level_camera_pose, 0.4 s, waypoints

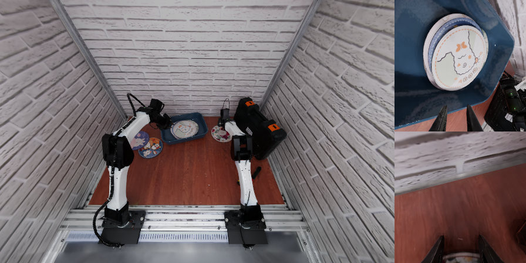R 237 782 727, 18 71 68, 97 0 -26, 43. L -173 658 583, 45 82 36, 63 -57 53, 25. Camera 804, 1 78 63, 100 -1 0
R559696432518571568597500474043 L457664396545582536563443553025

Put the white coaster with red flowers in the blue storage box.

R559701430518572567597500474044 L459664395545581537563442551026
